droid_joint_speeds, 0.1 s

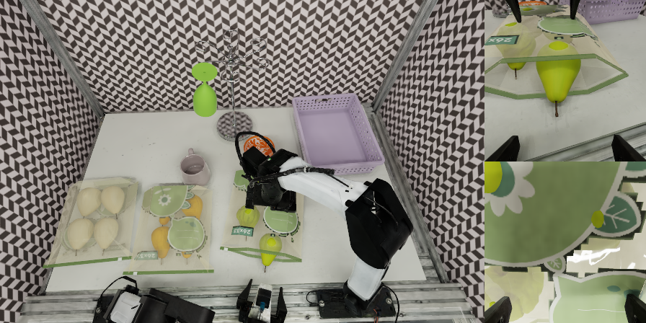R joints 41 103 77 -62 1 48, 258 -89 83, 4 0 -100, -14 -99 0, 94. L joints -110 126 68 -43 -72 -102, 38 -62 39, 91 -27 -31, -28 -96 1, 80. Camera -88 -14 861, 55 0 -83, -2 -100 -2

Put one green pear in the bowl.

[0.03, -0.02, -0.02, -0.16, -0.08, 0.02, 0.00, 0.09, -0.03, -0.17, 0.49, -0.13, 0.35, 0.16]
